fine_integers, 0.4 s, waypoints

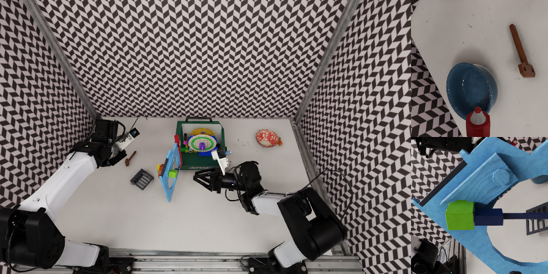R 259 -24 203, 16 99 0, 74 -12 -66, 35. L 385 310 198, 61 24 -75, -52 -60 -61, 12. Camera -109 -52 870, 64 0 -77, 0 -100 0
25879,-2419,20311,-15282,-5530,-7842,3523,38499,30950,19763,-23408,10119,-6742,1185

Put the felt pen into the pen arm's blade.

26316,-1910,20341,-15632,-4672,-6495,3630,36568,25812,27533,-18464,10768,-10132,0
